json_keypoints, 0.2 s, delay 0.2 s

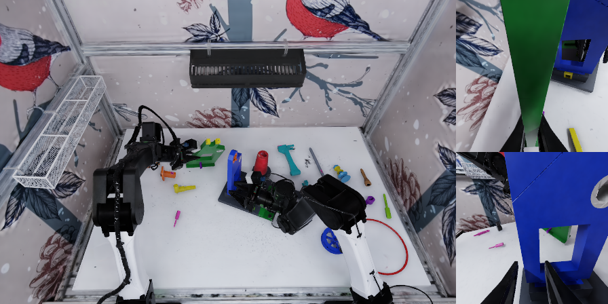R 378 47 84, 40 92 -1, 91 -40 -10, 40. L 490 185 137, 35 -80 -49, -90 -15 -40, 16. Camera -126 71 876, 65 0 -76, -1 -100 0
{"right": {"points": [330.8, -62.9, 84.3, 351.1, 59.0, 86.7, 405.7, 35.3, 80.5]}, "left": {"points": [448.8, 280.7, 195.4, 474.2, 182.0, 129.5, 506.6, 187.2, 144.0]}}

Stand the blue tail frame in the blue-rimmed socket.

{"right": {"points": [333.1, -61.8, 101.8, 352.3, 60.0, 113.5, 408.3, 36.2, 110.5]}, "left": {"points": [448.7, 280.8, 195.4, 481.3, 183.1, 132.9, 499.3, 186.0, 141.0]}}
